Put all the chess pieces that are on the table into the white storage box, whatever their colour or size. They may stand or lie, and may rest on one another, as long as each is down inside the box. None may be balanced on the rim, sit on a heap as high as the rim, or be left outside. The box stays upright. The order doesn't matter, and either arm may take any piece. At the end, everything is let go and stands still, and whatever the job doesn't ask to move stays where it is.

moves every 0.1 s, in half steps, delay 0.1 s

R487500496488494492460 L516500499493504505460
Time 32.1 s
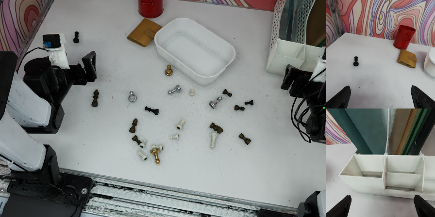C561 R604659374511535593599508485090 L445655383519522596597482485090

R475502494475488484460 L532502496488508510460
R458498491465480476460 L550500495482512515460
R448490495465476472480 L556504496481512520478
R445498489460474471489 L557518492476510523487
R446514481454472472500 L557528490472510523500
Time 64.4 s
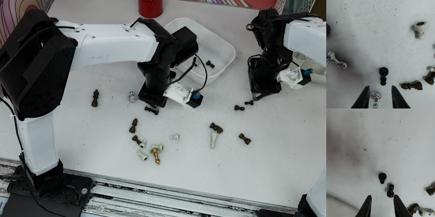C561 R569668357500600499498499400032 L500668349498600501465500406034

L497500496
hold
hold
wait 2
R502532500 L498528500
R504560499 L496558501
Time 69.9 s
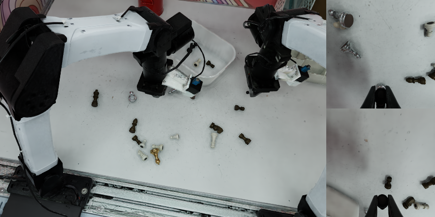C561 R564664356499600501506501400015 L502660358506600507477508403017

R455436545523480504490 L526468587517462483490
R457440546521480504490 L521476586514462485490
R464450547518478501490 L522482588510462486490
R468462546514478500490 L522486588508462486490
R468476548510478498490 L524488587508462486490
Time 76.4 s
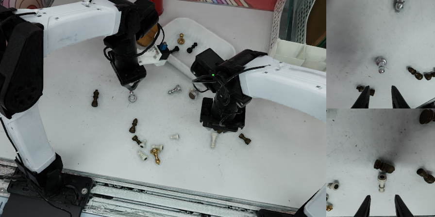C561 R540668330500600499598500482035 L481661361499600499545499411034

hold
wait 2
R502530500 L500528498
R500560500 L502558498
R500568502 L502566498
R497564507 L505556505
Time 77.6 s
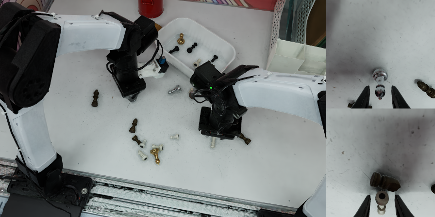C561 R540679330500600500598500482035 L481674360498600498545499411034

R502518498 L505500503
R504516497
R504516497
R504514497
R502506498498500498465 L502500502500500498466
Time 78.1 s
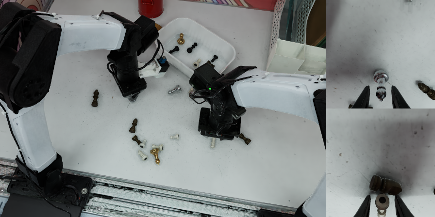C561 R540680330500600499598500482035 L481674360498600499545500411034

R502504500500500500465 L502498502500500498466
R504474497500500498483 L502468502500500498485
R506446497498500498483 L502440500500500500489
R506414497498500498483 L502410502502500500489
R501386504 L500388500502500498489
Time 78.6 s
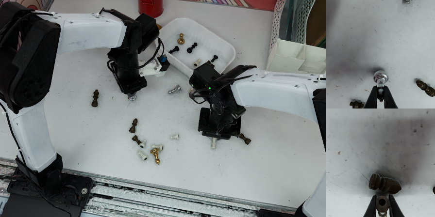C561 R540678329501600497598498483017 L482670361498600498545499411012

R498402502 L495410493
R504434497 L492438489
R508468490 L489468484
R509480492 L492478487
R504480499 L495480495
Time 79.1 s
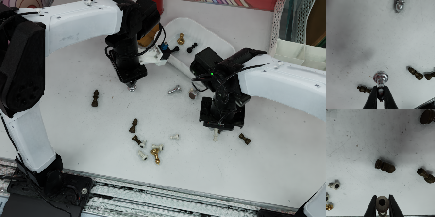C561 R540668330501600497598499483017 L481661361498600498545499411012

R502480502 L497480496
R499480504 L500480500
R497482505505500503490 L502482502
R497486507 L503486504
R499492504 L502494502
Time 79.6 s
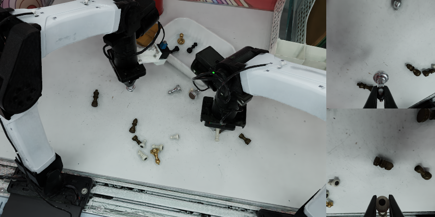C561 R540666329500600498599500483017 L481658360498600499545500410012

hold
hold
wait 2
R498496521504508499490 L513496516502498498490
R497488539506514501490 L522488533506496497490
R495480562507520503490 L536482553509494494490
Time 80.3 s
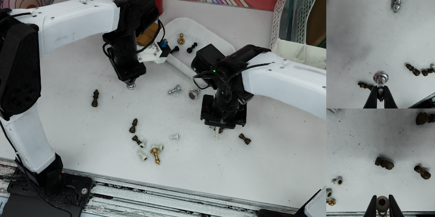C561 R539662333498600502598502481017 L484655363501600503545502411012

R501482575507524503490 L541488562507492495490
R503488577502526500490 L540496564506490497490
R505492572502526500490 L540498564504488497490
R503490573502526500490 L542496564505488495490
R503490573502526502490 L542496566505488495490
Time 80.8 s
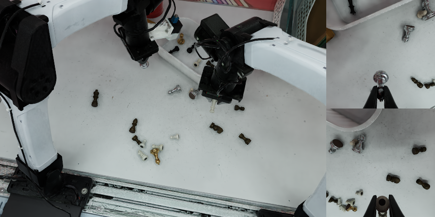C561 R538656348495599509595508470017 L492649376507599511548506412012

R503492575500526502490 L543500568505488495490
R503496577501526504490 L543504570503488495490
R502502577501526504490 L543510570503488495490
R502506577501526504490 L543514570503488493490
R498512580501526506490 L543524570505488493490
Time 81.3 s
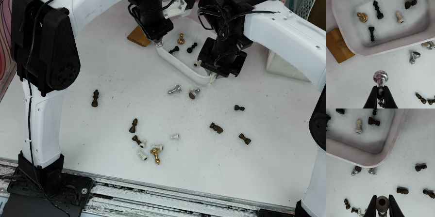C561 R537650365493598516590513458017 L502644389512598518552510415012

R498520582499526506490 L544532573505488493490
R498536580499526506490 L542548574505488493490
R498548578499526508490 L542560574505488493490
R497570565497526509490 L534580565503486493490
R495584562500526510490 L532590563505486493490
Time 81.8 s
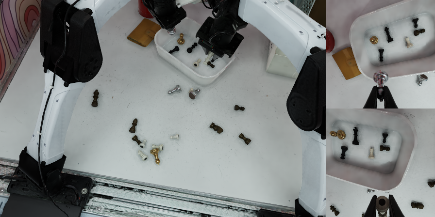C561 R537653381493598520582518445017 L510650402516596524556511418012

R493596552500526510490 L526600552505486493490
R490604545500526512490 L521606547505488493490
R490602532500526512490 L513608536501488494490
R492602522498526511490 L510604531501488496490
R493578516497520509490 L507582525501488496490
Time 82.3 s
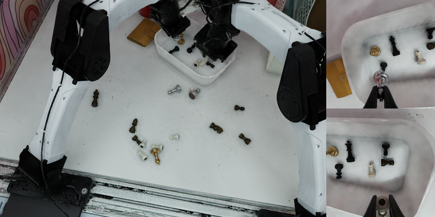C561 R537666386492597522573520435017 L513663406518595525560510421012

R494558513499514508490 L504560522502490498490
R496544511499508506490 L504544520502492498490
R497540507497506505490 L501542516500494498490
R497516505498490500516 L497516509495482497516
R498496500497476496516 L494488501491468494516
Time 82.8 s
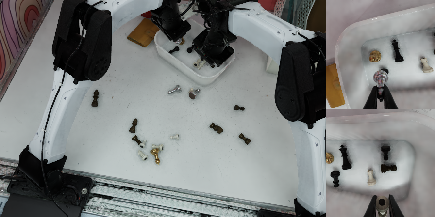C561 R536668387492597523572522434018 L514664407519594527562510422013

R499466494499462494514 L486460480486458492514
R500444488498454490500 L481440463484452493500
R503438471496450489500 L473446438482450493500
R502432457496448487500 L469444428484448493500
R504444442494446487500 L470458420486448492500
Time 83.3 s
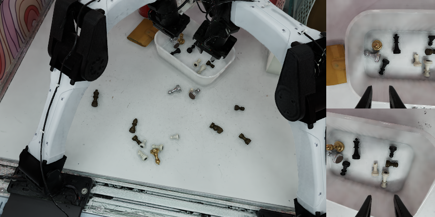C561 R537658384492598520588516456032 L509654398516596522582500442027

R503450437494444487500 L471476420485448495500
R500466433496444489500 L471500420483446497500
R497486427494442487500 L470512422483446497500
R499508425492444487500 L468516422486444499508
R498516431492444487500 L471514426489444498508
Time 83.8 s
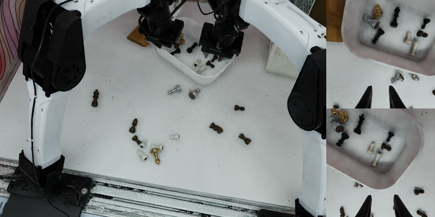C561 R538651374494599516598509484032 L504652382512598515594494465030

R501524435494444489500 L474512432491444497505
R499522439496444491500 L474516434493444497500
R497522448499446492500 L472520436493444497500
R494520456501448494500 L472524434494444499500
R493524461501450496500 L472526436494444501500
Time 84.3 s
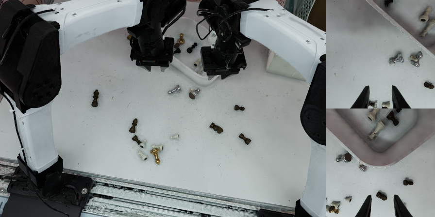C561 R540655361497600507599501516032 L498655365509599509599491495034

R493526459499450496500 L474526436494444501500
R495528458499452496500 L472530436494444503500
R493528461500452498500 L470532434494444503500
R495528458498452498500 L470532434494442503500
R495528458498452498500 L468534433495442505500
